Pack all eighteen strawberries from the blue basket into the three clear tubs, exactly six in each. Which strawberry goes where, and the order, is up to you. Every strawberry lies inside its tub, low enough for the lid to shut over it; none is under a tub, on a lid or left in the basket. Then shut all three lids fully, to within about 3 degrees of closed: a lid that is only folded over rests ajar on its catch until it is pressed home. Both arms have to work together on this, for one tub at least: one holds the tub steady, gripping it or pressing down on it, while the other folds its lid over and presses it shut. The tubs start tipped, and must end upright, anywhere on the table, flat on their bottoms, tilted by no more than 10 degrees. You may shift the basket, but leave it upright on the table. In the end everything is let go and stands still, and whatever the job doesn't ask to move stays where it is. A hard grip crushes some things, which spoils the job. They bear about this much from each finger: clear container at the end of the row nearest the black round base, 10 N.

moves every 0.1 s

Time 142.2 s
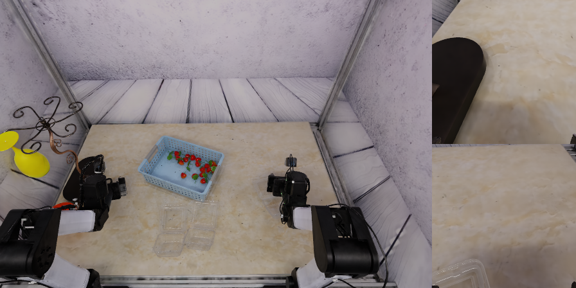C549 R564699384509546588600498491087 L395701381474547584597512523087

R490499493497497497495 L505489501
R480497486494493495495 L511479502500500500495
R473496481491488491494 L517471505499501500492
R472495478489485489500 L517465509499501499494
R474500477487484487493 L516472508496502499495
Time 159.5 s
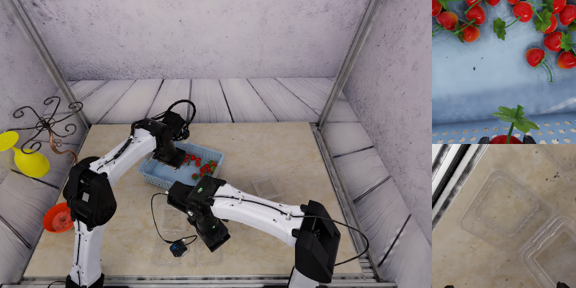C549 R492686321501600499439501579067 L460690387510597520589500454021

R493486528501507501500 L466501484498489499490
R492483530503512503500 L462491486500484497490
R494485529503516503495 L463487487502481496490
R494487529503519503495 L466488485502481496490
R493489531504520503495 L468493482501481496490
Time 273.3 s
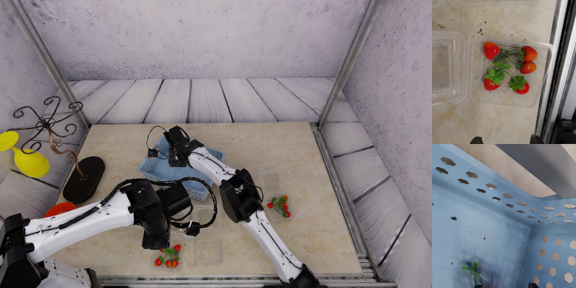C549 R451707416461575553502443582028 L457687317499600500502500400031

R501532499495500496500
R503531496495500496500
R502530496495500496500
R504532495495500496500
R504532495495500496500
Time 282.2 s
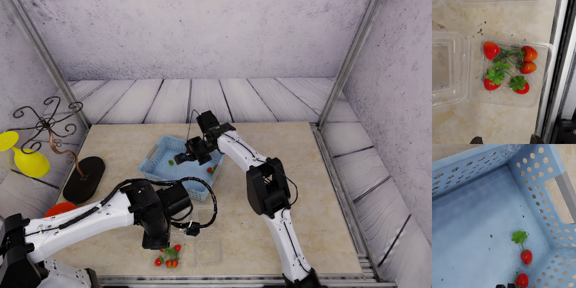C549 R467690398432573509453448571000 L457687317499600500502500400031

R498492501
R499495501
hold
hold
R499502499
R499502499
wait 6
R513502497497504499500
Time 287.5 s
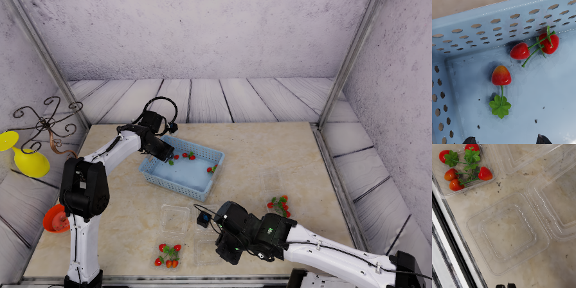C549 R499685316453586520545503589000 L449698409525589537582501443040

R502508503501502496500 L504502515502499497500
R502508502501502496500 L504502514502499497500
R502508502501502496500 L504501514503499497500
R502508503501502496500 L503501509502500497500
R502508504502502496500 L504500508502500497500
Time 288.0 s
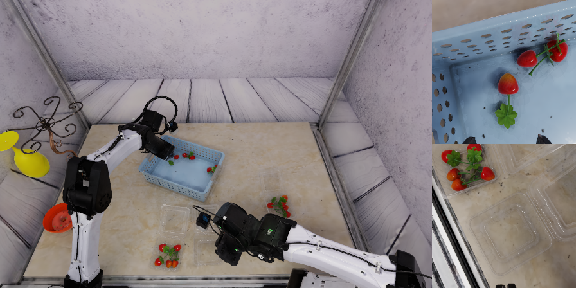C549 R499685315453586520544504590000 L449699412525589538582501443040

R502508504502502496500 L505499507502500497500
R502508504502502496500 L505499507502500497500
R502507504501502496500 L505499507502500497500
R502505503501502497500 L505499507502500497500
R501502502 L504499506502500497500
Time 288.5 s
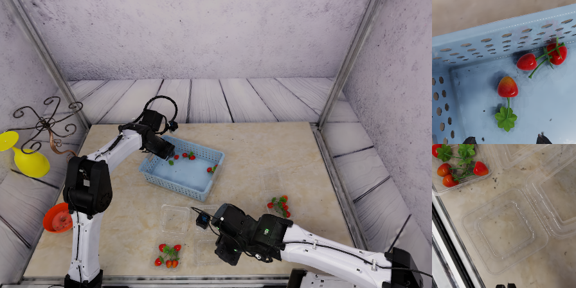C549 R500686316456587522546501589000 L450700413526589538582500443040

L503498505
L502498503
L501499502
hold
hold
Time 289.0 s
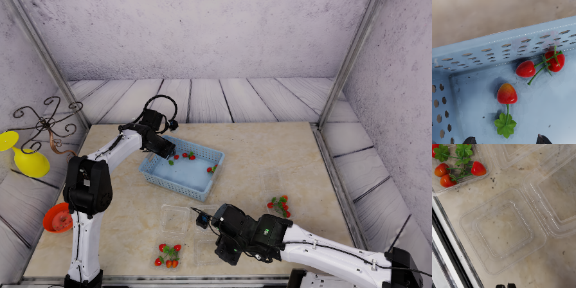C549 R500686316457587523547500589000 L450699414528588539583500444040

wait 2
R490510502 L506512506501494503500
R480519505 L513524512502488506500
R473527508 L514535515503487507500
R469527511 L513540514503488507500
R470526512502500504500 L507534512503492505500
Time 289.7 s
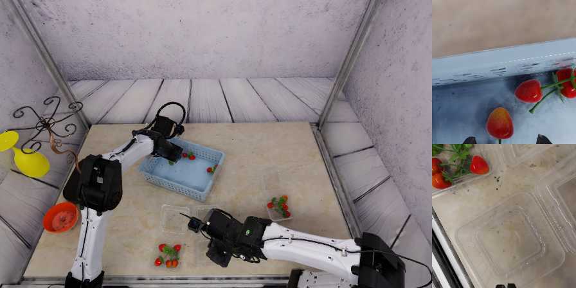C549 R494697317461590520546501589000 L456711417520589542587503451040

R472527511503501505500 L501526512503494503500
R480529509503501505500 L496514510503496502500
R485529507503501505500 L496505506503497502500
R488524507503501506500 L496499504502498502500
R489520507503500506500 L496499502502498502500
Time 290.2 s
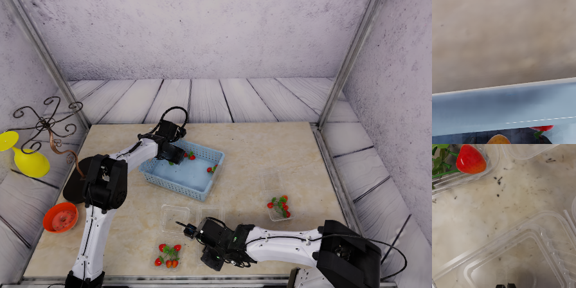C549 R490711318460590520546500589000 L456716419518588544589504454040

R489509506502500505500 L496500501501498502500
R490501506502500505500 L496500501501498502500
R491496505502500504500 L496500500500499502470
R494496504501500503500 L497501499500499502470
R497498503 L498500499500500501484
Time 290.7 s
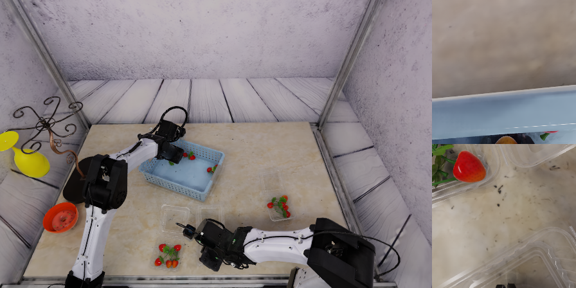C549 R488713319457588521546500589000 L455716420516588545589506456019

R498498502 L499501498500500501492
R498498502 L500501498500500500493
R498499501 L500501498499500500493
R498499501500500501532 L500500498
R499499501500500500532 L500501498
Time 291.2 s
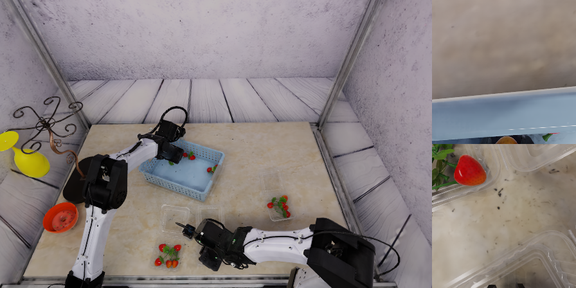C549 R488713319457587522546501589021 L455716420516588545589507456018

R499499501500500500521 L500501498
L500500498
L500500498
L500500498
L500494496
L499487494
L498476491
L498465488
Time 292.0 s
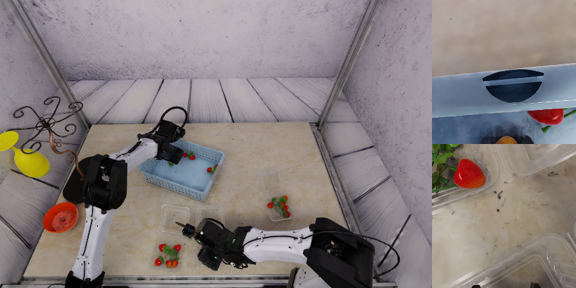C549 R487713319457587522546501589031 L455715418515589543589506456018

R501495499 L497452487
R501490499 L497441486503501499490
R501487499 L498443487504501499490
R501477499 L497443484503501499490
R503468499 L495444480
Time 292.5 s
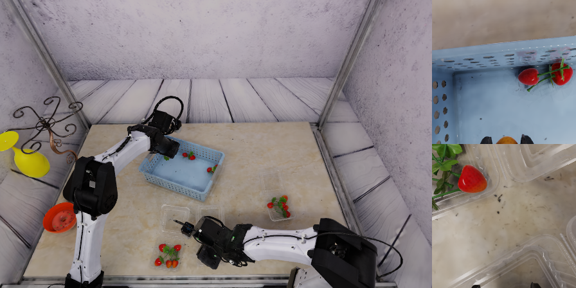C549 R487709320457588522546501589031 L453698413516588544590506456018

R509460497 L496460484
R515459495 L499471491
R521466493 L501480497
R524475492499500497500 L502485500
R524482492498499496500 L503484502504501499490
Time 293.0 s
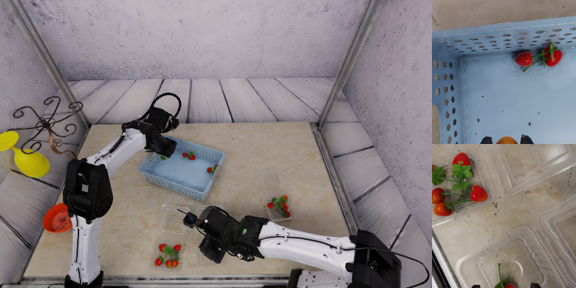C549 R490693320455586524547500588031 L452693409515590542590506456018

R521487492498499497500 L503483504504501499490
R517488493 L503484504504501499490
R514489493 L503484504504501499490
R511489494 L502489502503501499490
R509489496 L502494501
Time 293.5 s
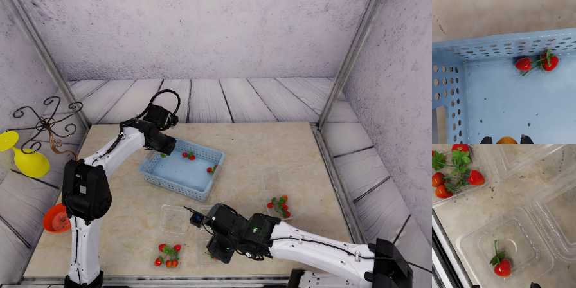C549 R496690318457587523547500588031 L452689410516588544590506456018

R506492497 L502499501
R506492497 L501502501
R506492496 L501502501
R506490496 L501502501
R504492497 L501502501
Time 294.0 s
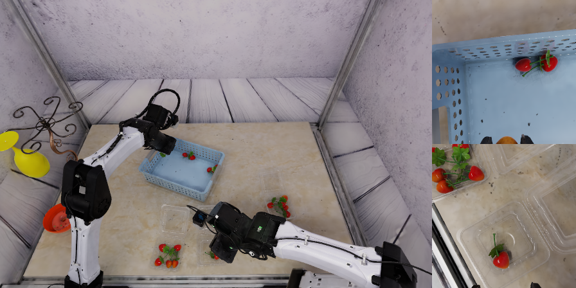C549 R498688318458588522547500588031 L452689410516588545589506456018

R503494498 L500502501
R502496498 L500502501
R501496498 L500502501
R501496498 L500502501
R500495498 L500502501
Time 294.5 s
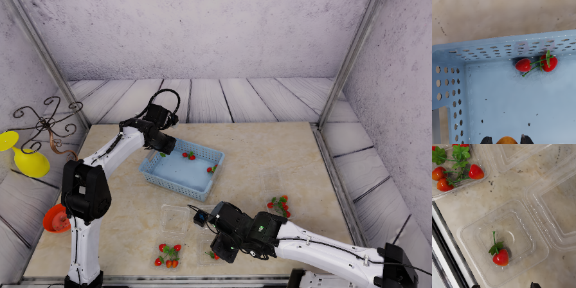C549 R498687317458588522547500588031 L452689410516588545589506456018

R500496498 L501502501
R500497499 L501502501
L500502500
L500503500
L500503500
L500503499
L500503499
R497498512501501500500 L493503488498496501490
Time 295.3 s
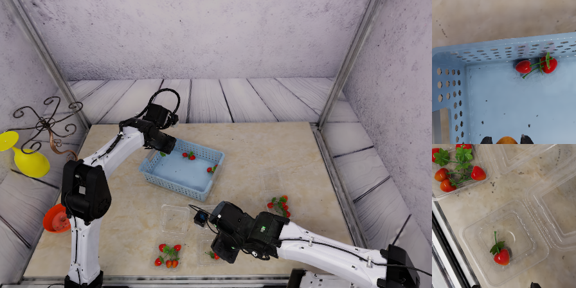C549 R498686317456587522546501589031 L452688411516588545589507456018

R494496524501503500500 L487503476497492501490
R491496535502506501496 L481503464495487501490
R489499538503508501500 L479494460496483501490
R487500537504509502495 L481486461498482501490
R486499539505510503500 L482488460498481502490
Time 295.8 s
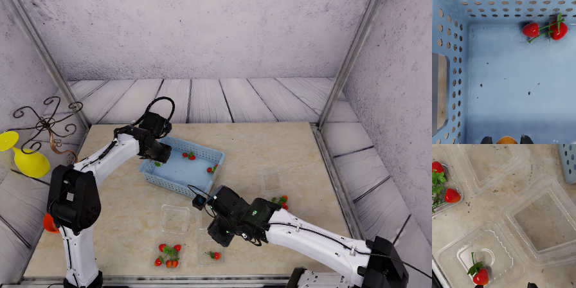C549 R496685329458587527554500584027 L447690399509590542594506467018

R486498542506511503500 L482494457496481503490
R487498544507512503500 L482499454495481503490
R487499545507512503495 L482501452495482504490
R488500545507512503495 L482500451495482505490
R488501546506512503495 L484498452497483505490
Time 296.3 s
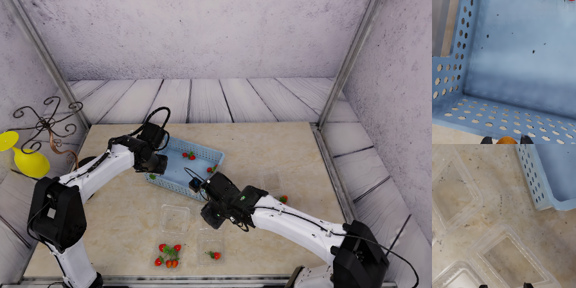C549 R491685344460584536563497577021 L444689383499592539598507484018

R488501546506512503500 L485498452497484505490
R488501546507512503500 L486500451497485506490
R489502545507512503500 L487500451498485506490
R489503545507512503495 L488501450499487507490
R490504546507512503495 L488501450499488507490
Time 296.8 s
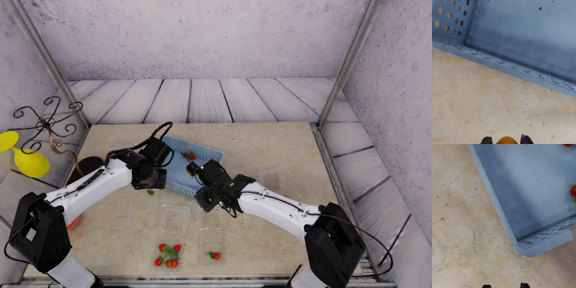C549 R487686359463581545572494569016 L444688367492592538599511495018

R490504546507511503495 L488501451500489507490
R490504546507511503500 L488501453501490508504
R490504546507511503500 L488502452501492508500
R490504546507511503500 L488501453502493509490
R491505545506511503500 L489501454503495508490
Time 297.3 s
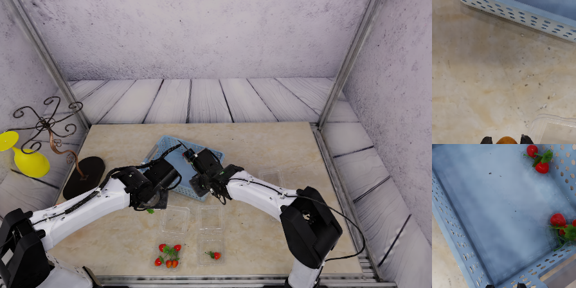C549 R483687374466577554579492561013 L447687350487591540599515499018

R491506545506511503500 L490501455504496508490
R491507545506511502495 L491501456505498508504
R492508545506511502495 L492501458506499508500
R493508545506511502500 L493501459507501508490
R494508544506511502500 L493501461508503508490
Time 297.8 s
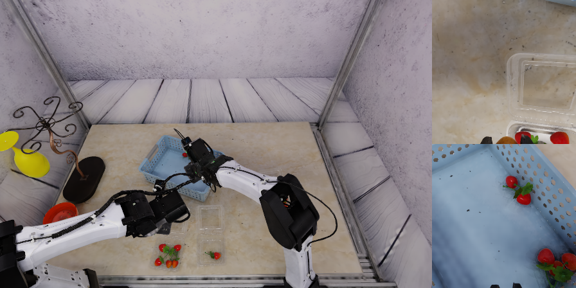C549 R478689390469573561584491553007 L452687333488588547598518492018

R494509544506511502500 L495500463509504507490
R493510544506511502500 L496500466510505506490
R497510531505508502500 L490499480509501506504
R498510529504508502493 L490499484509500505500
R499510527504508501493 L490499487509500505490
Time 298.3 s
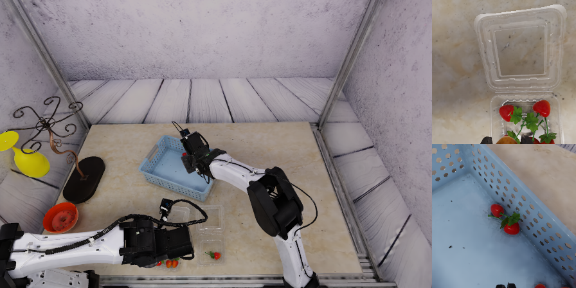C549 R475690402472569567588490547000 L458687321494583555597518483018

R497509530504508502500 L493500484509503505490
R499511522503507501500 L489501490507501505490
R501511518502506500500 L487501494507499506490
R501510517502505500500 L487501496506499506504
R500510518502505500500 L488501496506500507500
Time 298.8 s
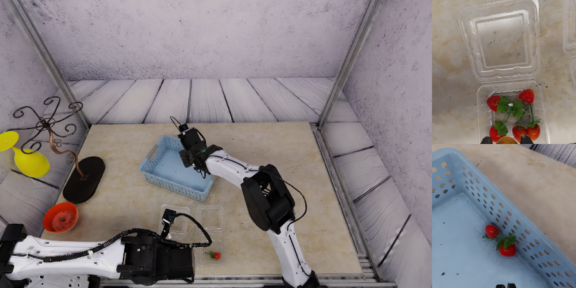C549 R473690408473567570590490543000 L461687315499581559596517479018

R502513517501505500500 L489501496506500507490
R503514515500505499500 L489501497506500507490
R503514514500505499500 L490500498506500506490
R503514513500505499500 L490499499506500505504
R503515511500505499500 L490499500505499505500
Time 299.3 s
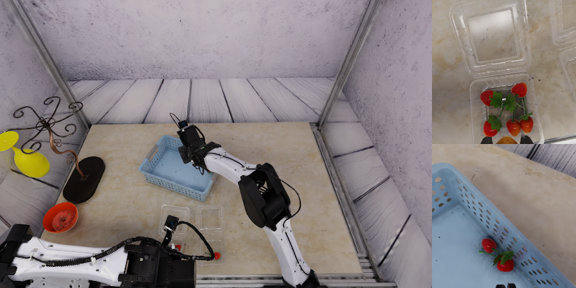C549 R472689413474565571590491542000 L463687312500580560596518476018

R504516508499504499500 L488499502505499506490
R505516506499504499500 L487499504505498506490
R505515505499504499500 L487498505505498506504
R505515505499504499500 L487497505505499506500
R505515505499504499500 L487498505504499506490
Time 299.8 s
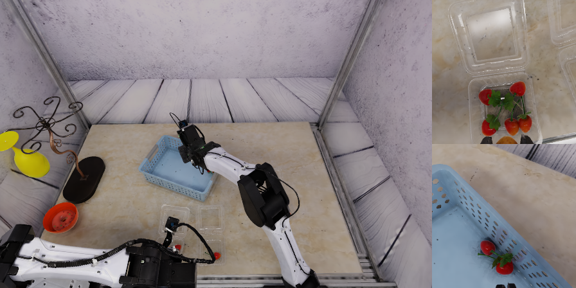C549 R472690413474565571591491541000 L463688311500579561596518477018

R505515504499504499500 L487497505504499506490
R504513504499503499500 L488498504504499505504
R503507503 L491499503503499504500
R501501502 L494500502502499503490
R500498501 L496501500
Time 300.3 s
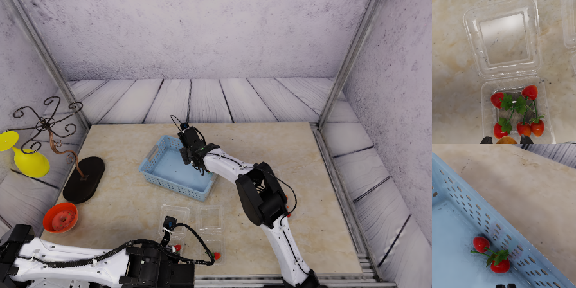C549 R474694414477567571592490539000 L460687313496577564595523478018

R499497501 L498502500500500501504
R499498501 L499502499
R499498500 L500502499499500500490
hold
L500501500499500500504
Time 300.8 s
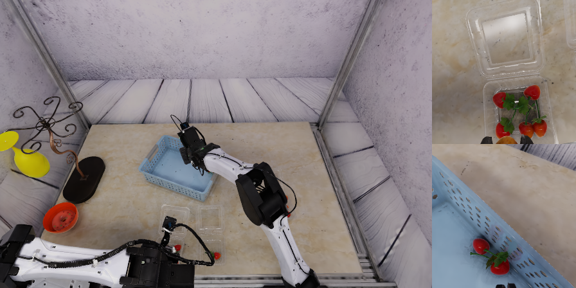C549 R473694414477566571592490539000 L460687313495577564595524479018

hold
R496512500501504497518 L499511509499500500490
R493525501501509494518 L499521518499499500490
R492537504501513492531 L499529525499499499504
R491545502501514491518 L504529527
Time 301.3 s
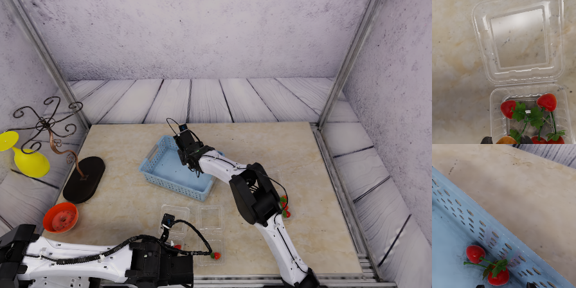C549 R472700417486565574594486531030 L456694318491577564595526482018

R496543502500512492509 L509532523499503497490
R503538506500509494500 L512534520500505496490
R507529509500506496500 L514536513500506496504
R507523510500504498500 L515536508500505495500
R505513508 L516530505500503494490
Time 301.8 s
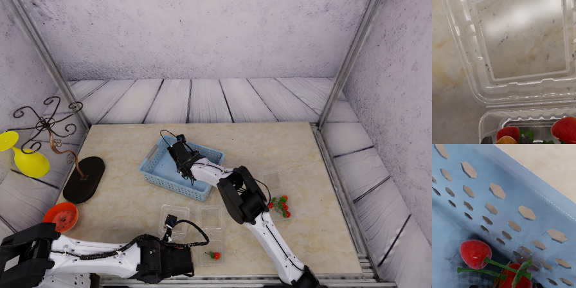C549 R471714418495566575595480524034 L455708323491576564594529479018

R504505506 L515526504499502493490
R503502502 L514515504499501493504
R502503501 L512507503499501494500
R501503500 L511503501499501495490
R501503500 L508503501498501497490
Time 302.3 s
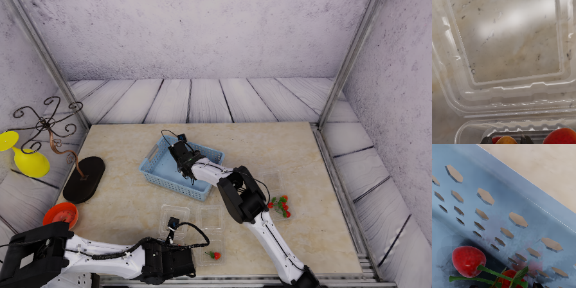C549 R471714419496566575595480523034 L457713324494576565594526479018

R501503500500500499476 L506503500498501498514
R501502499500500499476 L505503500498501498514
R501502499500500499485 L505502499498500498511
R500504498499499499492 L503501500
R501506497
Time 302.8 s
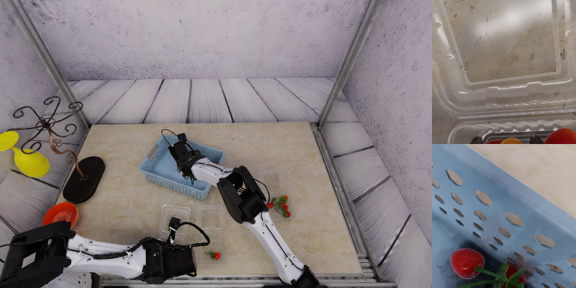C549 R471714420497564577596480521015 L458714324495577563595524478031

R501505497
R501505497
R501505497498499499507
R501505497
R500499494 L501491500
R500492491 L501484500
R500482486 L502473500
R501472482 L502464499
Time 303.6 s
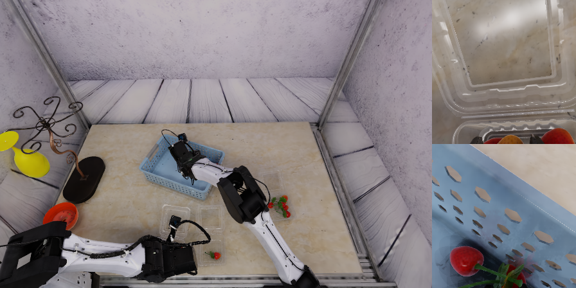C549 R472714419497565576595479521015 L459710324496577563595523478031

R504454477 L501454491
R504437475 L498448483
R505421476502500503500 L496448473
R501428486505501505500 L491465479500499503500
R504429486505501505500 L487469477501498504500
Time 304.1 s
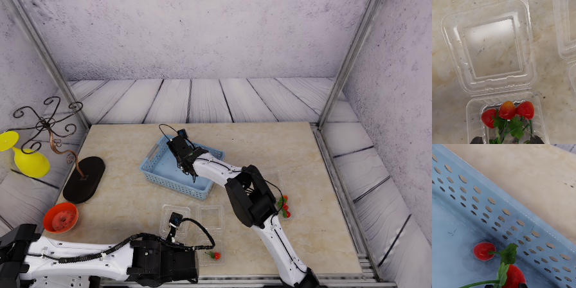C549 R474699412497568574595478523015 L463693318500578563595520475031

R503451490504501503500 L485478483501497504500
R503466491502501502500 L490479487502497502500
R500473495503501502500 L491484493502497501500
R499475496503501503500 L491489498502497501500
R497473498504501503500 L494491500502498500500
